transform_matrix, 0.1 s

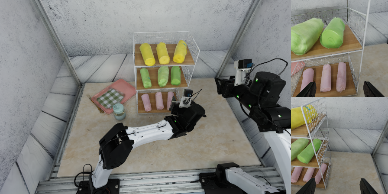R 310 -285 417, 96 7 -27, 7 -100 0, 63. L 340 -127 261, 98 -9 -18, -11 -99 -9, 65. Camera -117 77 830, 64 -3 -76, -6 -100 0
right matrix: 0.271 0.068 0.960 0.310 0.017 -0.998 0.065 -0.285 0.963 -0.001 -0.271 0.417; gripper: 0.063
left matrix: 0.170 -0.112 0.979 0.340 -0.111 -0.989 -0.094 -0.127 0.979 -0.092 -0.180 0.261; gripper: 0.065

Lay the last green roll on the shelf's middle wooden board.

right matrix: 0.272 0.068 0.960 0.309 0.018 -0.998 0.065 -0.285 0.962 -0.001 -0.272 0.417; gripper: 0.062
left matrix: 0.133 -0.095 0.987 0.329 -0.030 -0.995 -0.091 -0.119 0.991 -0.018 -0.135 0.295; gripper: 0.066
